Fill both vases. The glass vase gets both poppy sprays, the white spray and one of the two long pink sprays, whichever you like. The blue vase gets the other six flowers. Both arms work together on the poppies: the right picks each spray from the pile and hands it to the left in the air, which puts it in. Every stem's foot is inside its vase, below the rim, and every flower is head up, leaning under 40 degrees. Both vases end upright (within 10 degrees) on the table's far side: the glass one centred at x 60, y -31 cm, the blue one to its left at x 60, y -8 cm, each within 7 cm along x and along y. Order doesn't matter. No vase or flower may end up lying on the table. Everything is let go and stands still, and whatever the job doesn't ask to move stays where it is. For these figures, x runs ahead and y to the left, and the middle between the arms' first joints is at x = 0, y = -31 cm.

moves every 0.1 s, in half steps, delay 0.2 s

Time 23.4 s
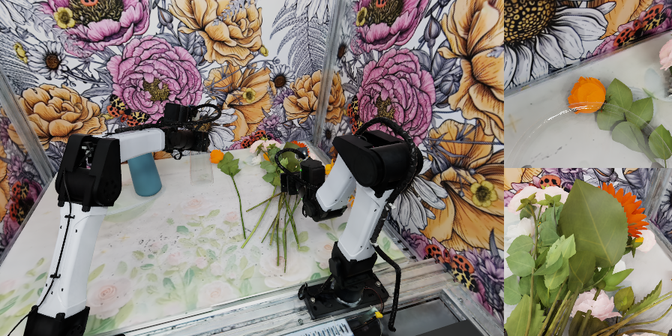C535 R541637435495524597599490507094 L455623459523551583597494476070

L503522518508500509490
L503522518506500508524
L504522516506500508524
L504522516506500508522
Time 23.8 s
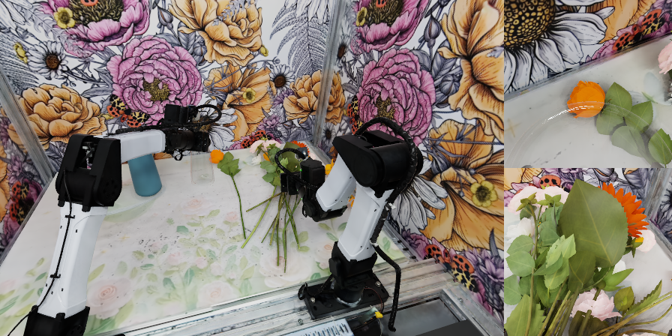C535 R541637435495524597599490507094 L455623460524549584597494476070

L501500517510498507500
L500480521515498507500
L495472522517498507500
L496470520515498505500
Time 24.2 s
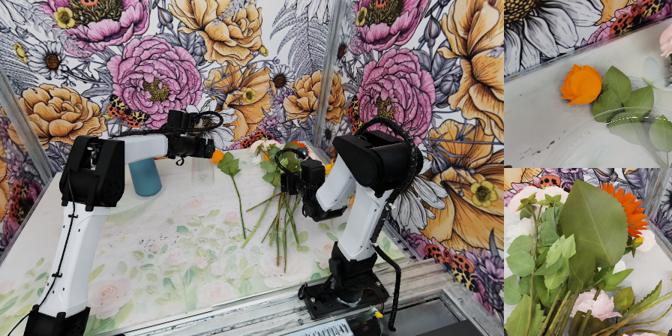C535 R541637435495524597599490507094 L456630459525554581597494475092

L495470517513496504500
L493468510512496502500
L495468503511498499500
R501502496492500498500 L493464487509500497500
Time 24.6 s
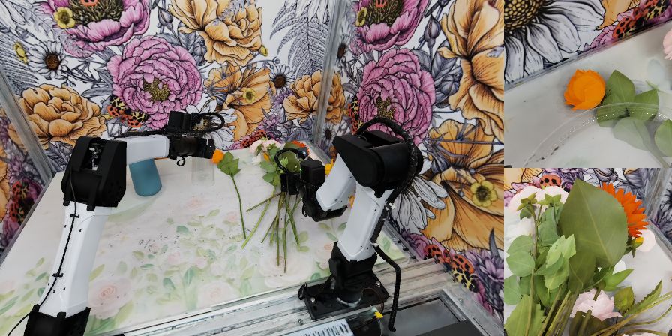C535 R541637435495524597599490507094 L456629460523552583597497475092

R505506491487500496500 L494464471508500496500
R498486493482502497500 L489458446506500495500
R490464497484502497500 L486438431508502496500
R474462502478500497460 L479418420514502494500
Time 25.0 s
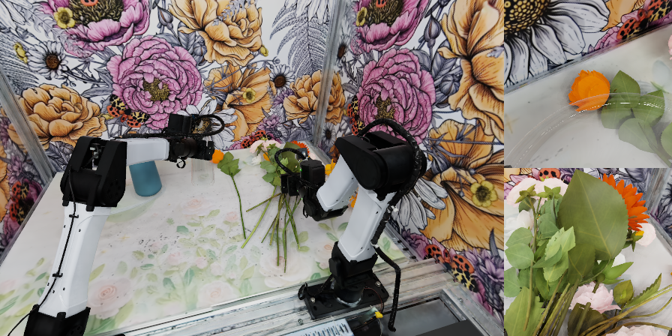C535 R541638434496528596599489508094 L455631459522551584597499476092

R465476500470500497460 L477404418521504492500
R475504494470502497460 L485408439521504492500
R472528489464502495477 L480410444524506489500
R469540486459502496486 L470418441526508489500
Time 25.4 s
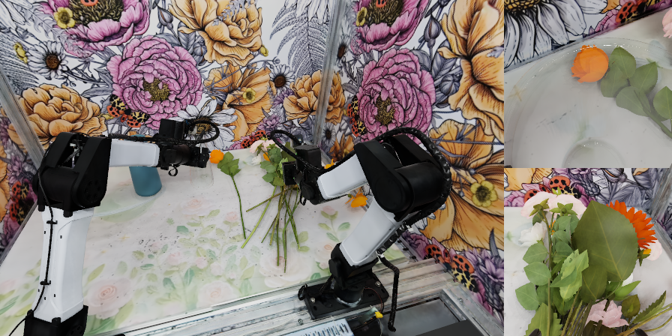C535 R536629436493533594599490511050 L451629447521551583597500476092

R461532492461502496500 L460432431524508489500
R458528495461502496500 L452426431526510489500
R463534493462502495500 L451416435531512487500
R461538490460502494500 L451418428531514487500
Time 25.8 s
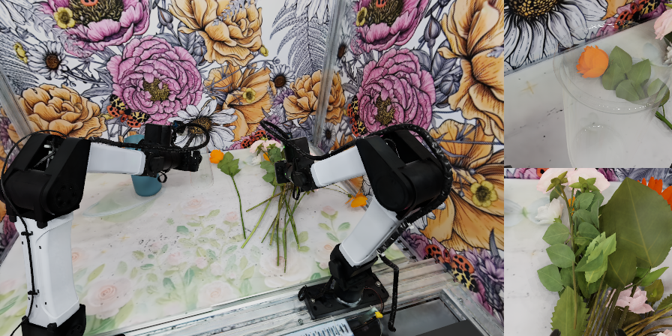C535 R529632435492548587598490515033 L446625438523545586597500475092

R474532490468502494500 L469426444527512487500
R473528492468502494500 L471430443526512489460
R469528491468500494500 L469434438526514489460
R458526493464498495500 L455442423526514489471
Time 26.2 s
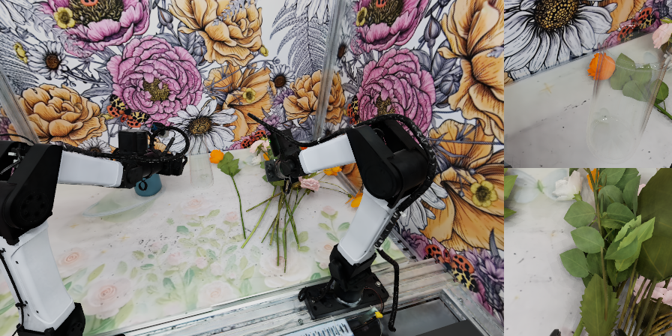C535 R522636435491561579598491518033 L437620429526535590596498473083

R465522491471498497500 L463442438524512491491
R464524487470498497500 L467440437526514491495
R463528484466498496500 L471442432526516491500
R452528487461496496500 L460448419526516491500
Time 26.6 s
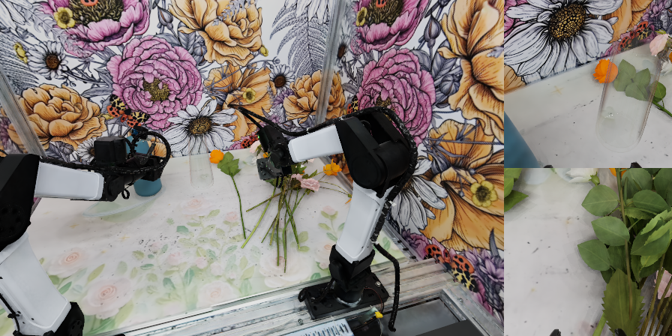C535 R516638436492571570598491520033 L429617421528527592596497471045

R464524487470498497500 L472450435523514493500
R468526482468498496500 L476446434526516491500
R467528479464498495500 L476448430526518491500
R454528486462496495500 L463452417526516491500
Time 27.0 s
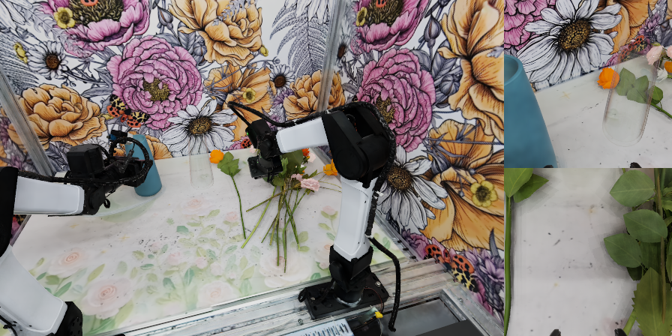C535 R509641436491580560597493523033 L421613413531518593595497469045

R463524484468496496500 L473454431521516492500
R467526477466498496500 L479452431521518492500
R470526476463498493500 L479454426521518492500
R460526481461498492500 L468460415522516490500
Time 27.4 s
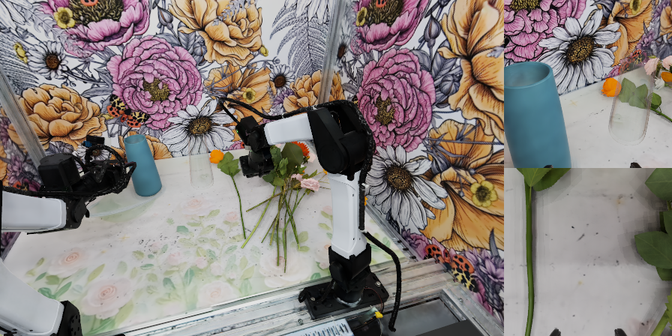C535 R503643436491587548596495526033 L413609404533509594594498467045

R469524478466496494500 L481464427519516491500
R476524476470498495500 L488466436517516493500
R482522476473498494500 L492470443514516494500
R478518485476498495500 L488476444512512495500
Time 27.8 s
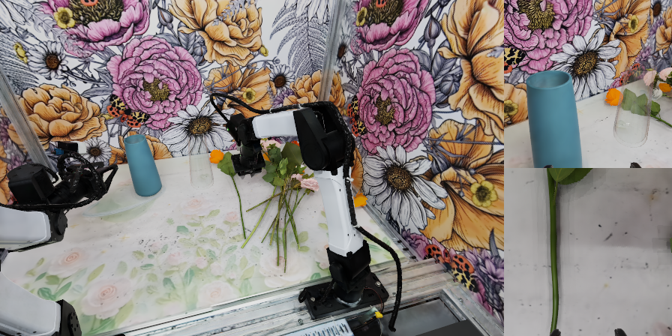C535 R496646437491593537596497529033 L405606396534499594594498466045

R477516487478498495500 L491480449510510495500
R484516483480498496500 L499482456508512496500
R488514486485500495500 L503486463506510495500
R491514487487500496500 L503490470504508495500
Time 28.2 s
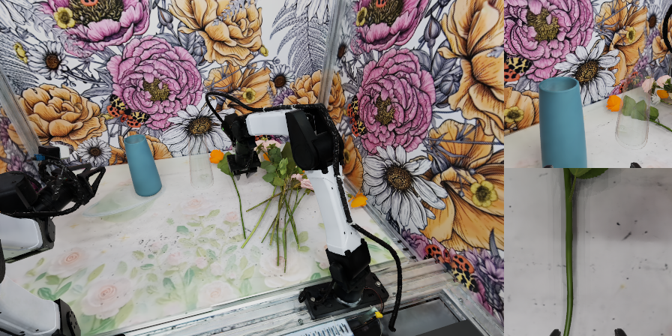C535 R492647437492595530595499530033 L399604391535494594594498465045

R490512491489500496500 L502498473500504494500
R490512493490500497500 L499502475498502493500
R489510495492500498500 L497504476498502493500
R489510495492500498500 L497504476497502495500
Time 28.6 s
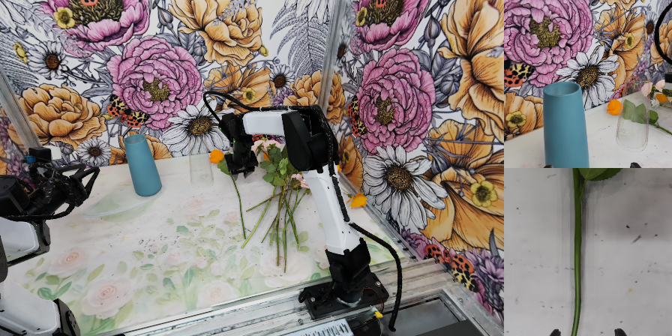C535 R490647438491596528595500530033 L397602389535491593594499465045

R492510491492500498500 L502502480497504495500
R497510491492500498500 L507504483497504495500
R500512487492500498500 L511504485497506495500
R500512487492500498500 L511504485495506494500
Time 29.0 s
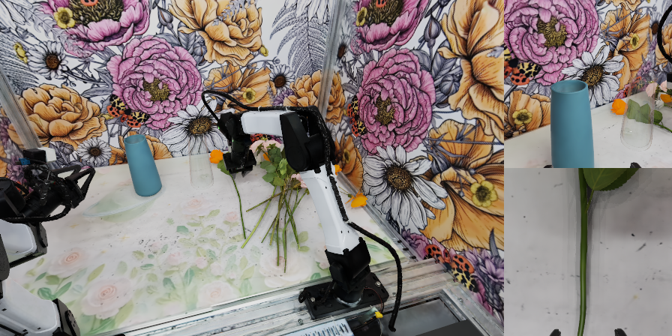C535 R489647439491596528595500531033 L395603387533491594594499467045

R500512487493500496500 L511504485495506494500
R502512488493500496500 L511506485495506494500
R501510490493500496500 L510504486495504494500
R500506492 L507502490497504495500
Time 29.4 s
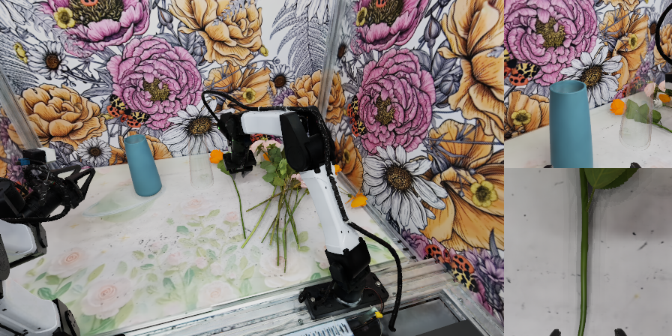C535 R489648439491596527595500531033 L396603387534491594594499466045

R499500496 L504500495
hold
hold
hold
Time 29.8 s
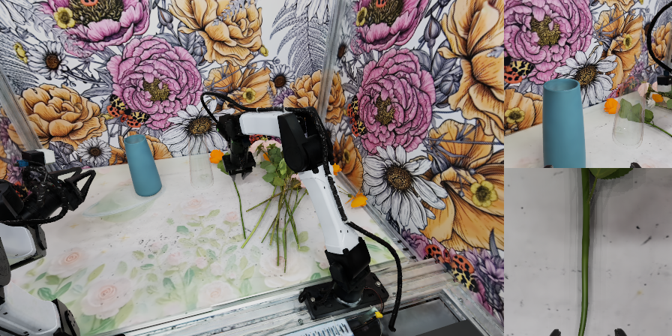C535 R488649438492597525595500531033 L397603385535491593593496464045

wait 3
R496508505501500503500
R495514511
R491530514503500503500
R490542518
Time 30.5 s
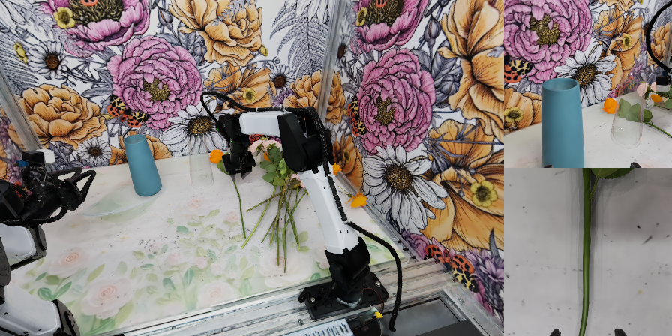C535 R488649438492597525595500531033 L397603385536491593593496464045

R492552520
R495556515
R499548510
R504544508
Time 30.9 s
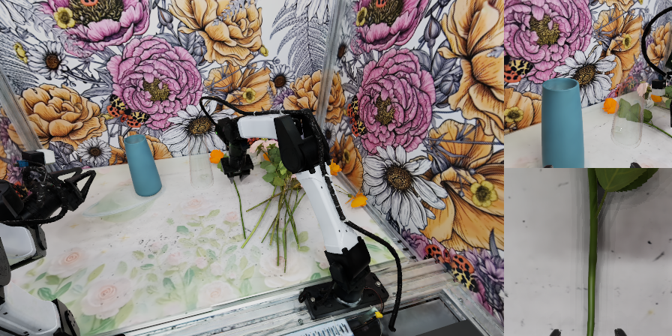C535 R486653440491596526595501531033 L397603385536491593593496464045

R504536508
R506536506498502499500
R508532502
R508530500
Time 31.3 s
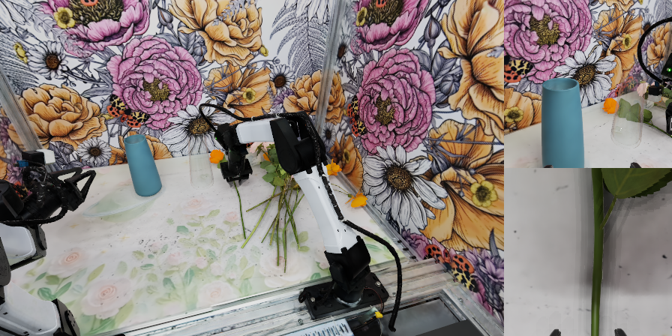C535 R485658441491596526595501531033 L397603385536491593593496464045

R508526502
R508526502
R508526500
R511528497
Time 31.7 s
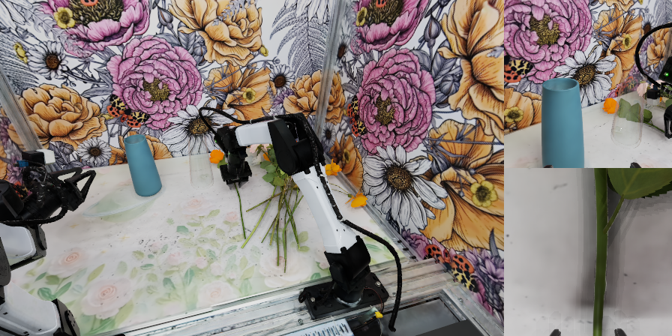C535 R485661442491596525595501531033 L397603385536491593593496464045

R514528496497500497500
R512524495
R511522497
R511518497
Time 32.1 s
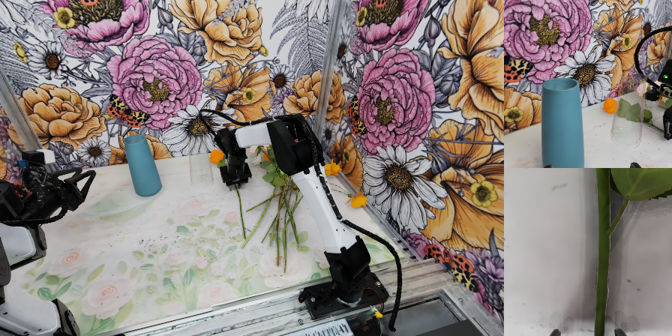C535 R485663442491596526595501531033 L397603385536491593593496464045

R511516497
R509514497
R511514497
R509512497
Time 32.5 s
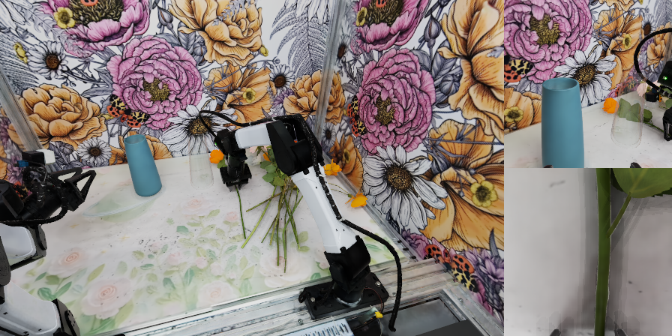C535 R485664442491596525595501531033 L397603385536491593593496464045

R509510499
R509510499
R509510499
R509510499
R509510499
R509510499
R509510499
R509510499
R509510499
R509510499
R509510499499502497468
R509510499499502497468
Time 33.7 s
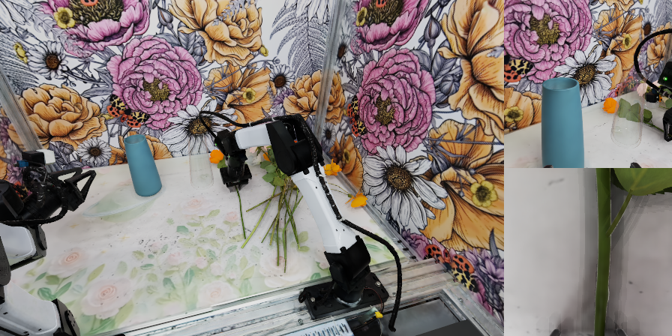C535 R485664442491596525595501531033 L397603385536491593593496464045

R509508497497502497487
R510508495
R510508495
R510508495
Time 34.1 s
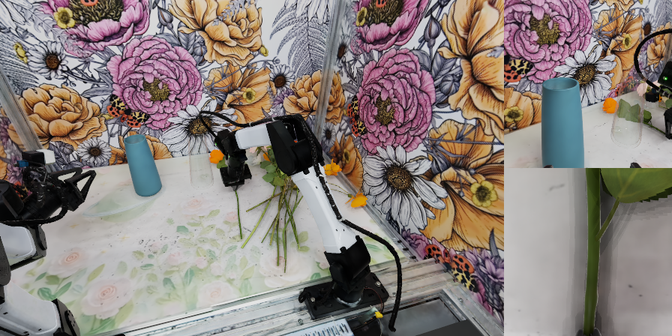C535 R485664442491596526595501531005 L397603385536491593593496464045

R510508495
R510508495
R510508495
R508508496
R508508496
R508506496
R508506496
R508506496
R508506496
R508506496
R506506495
R506506495
R506506495
R506506495
R506506495
R506506495
R506506495
R506506495
R503504497
R503504497
R505504497
R506498495
R506492495501500498496
R506474495503500499496
R508458496506500500496
R507426498515500500496
R507396498520500502496
R496358501531498509496
R478322510545496518496
R464332522545494522496
R455354536544496526496
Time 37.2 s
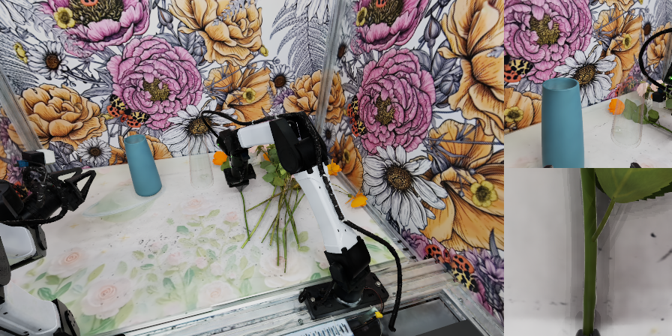C535 R491661438498597524595495529005 L397603385536491593593496464045

R440344532549490532496
R439366527543490530496
R441372528541490529496
R430336531552488535496
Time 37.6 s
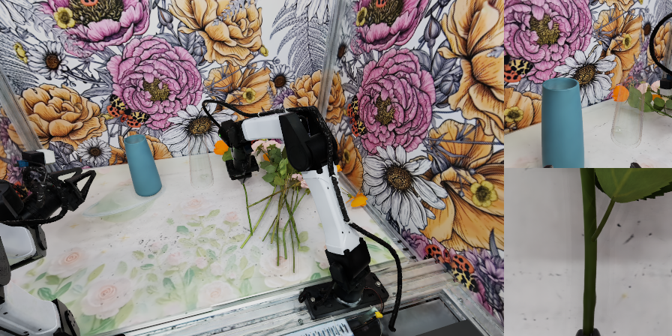C535 R492652438497595531596494529005 L397603385536491593593496464045

R436348532548490534496
R441358530545490531496
R429332526553486537496
R436348524550486534496
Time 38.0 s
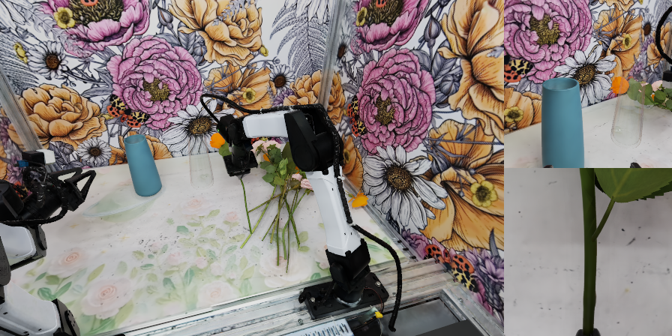C535 R490645437492593537595496531005 L397603385536491593593496464045

R439358523546488533496
R443370529541490531496
R435342522550486536496
R437348520548488536496
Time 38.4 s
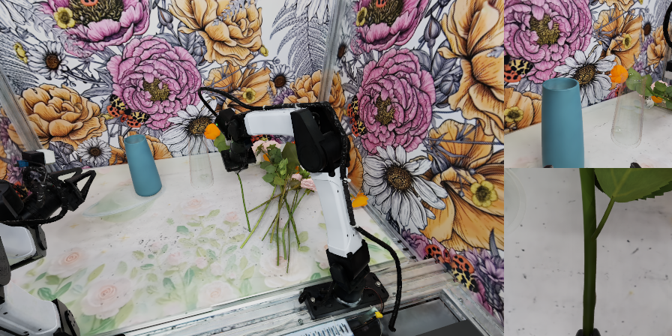C535 R487639437487589543594497534005 L397603385536491593593496464045

R440352519546488535496
R444362525542492534496
R438336517551486539496
R441344513548488536496
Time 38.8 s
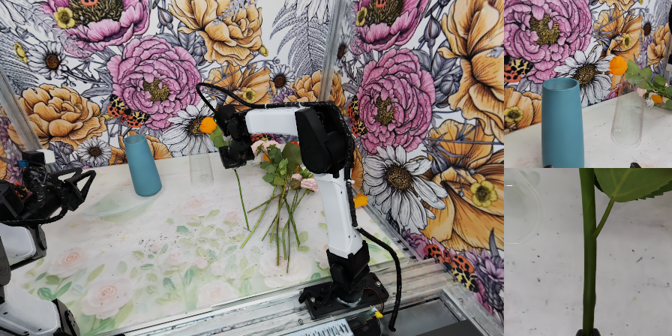C535 R485634437483586547593498536005 L397603385536491593593496464045

R443348514546488535496
R445356521542490534496
R439330515550486541496
R442336511549488538496
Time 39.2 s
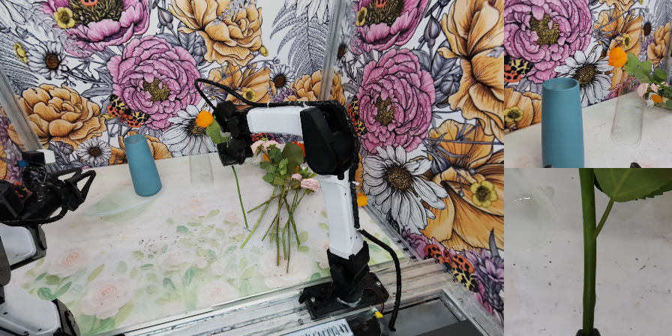C535 R483630436479583551592499539005 L397603385536491593593496464045

R445340510547488538496
R450352514541490536496
R441326507550486541496
R446336506549488538496
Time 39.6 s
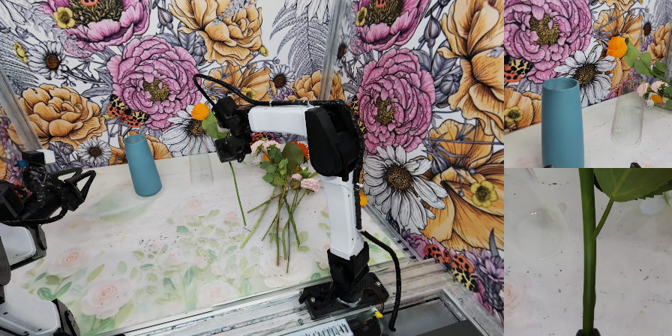C535 R480625436474579555591500542005 L397603385536491593593496464045

R448338505547488538496
R453348509541492536496
R447320502550486543496
R448328501548488540496
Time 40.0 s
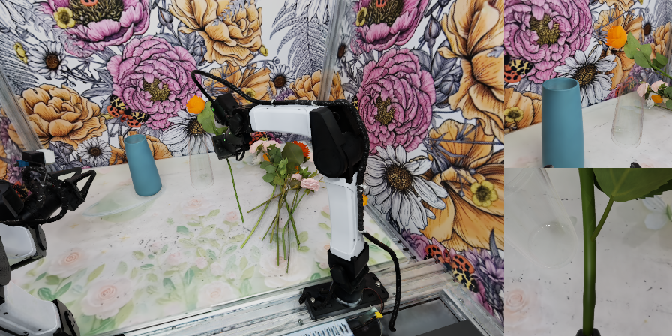C535 R478620436470575559590501545005 L397603385536491593593496464045

R451330502546488539496
R457342504543490538496
R465358506537492535496
R451322497548488542496
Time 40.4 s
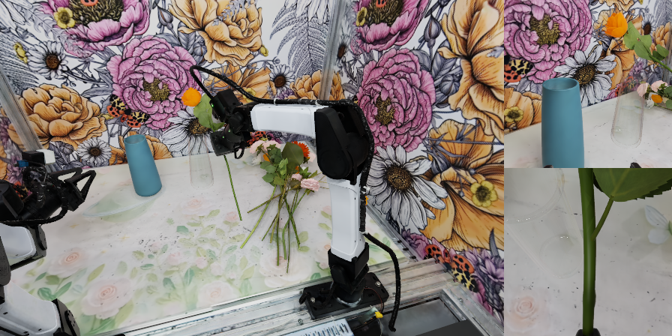C535 R476615435466571562588502547005 L397603385536491593593496464045

R453322496548488542496
R457332497545488539496
R454320492550486543496
R461346496543488536496
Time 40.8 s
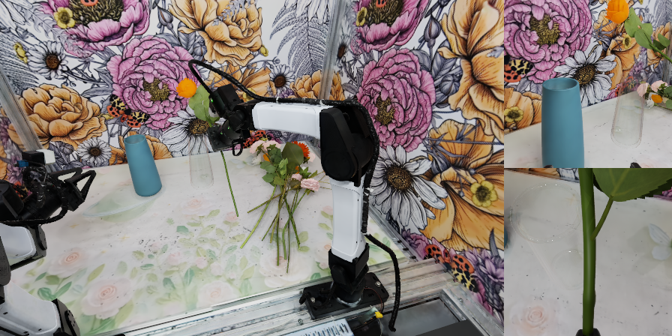C535 R473608435460564565586503550005 L397603385536491593593496464045

R449318489552484543496
R457332489546488539496
R466346489541490538496
R460322486548488542496
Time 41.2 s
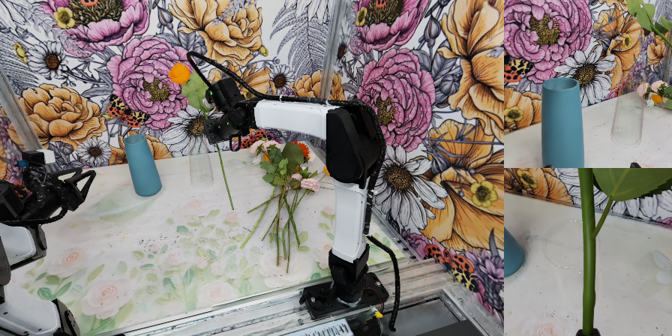C535 R469600434453555569584503554005 L397603385536491593593496464045

R468336488543490538496
R473344487539490537496
R483356488534492533496
R464328487545488543496
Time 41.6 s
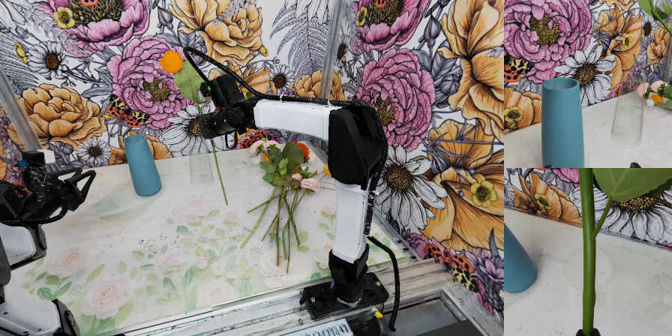C535 R465594434448548571582502558005 L397603385536491593593496464045

R465330485543490543496
R469336484541490542496
R479352485535492536496
R465326485543488543496
